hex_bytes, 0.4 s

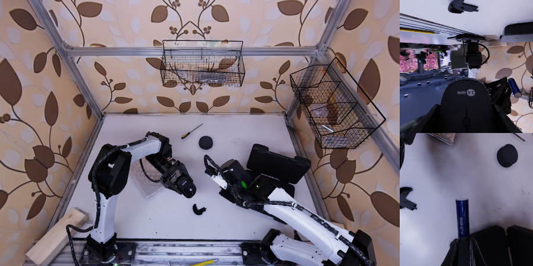R 92 735 344, -23 83 51, 54 -33 78, 11. L -68 748 341, 75 27 -61, 63 -2 77, 58. Camera 893, -1 77 63, 100 1 0

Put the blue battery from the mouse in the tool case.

6998BB84377F71C73DE6A800800800800800800D2B
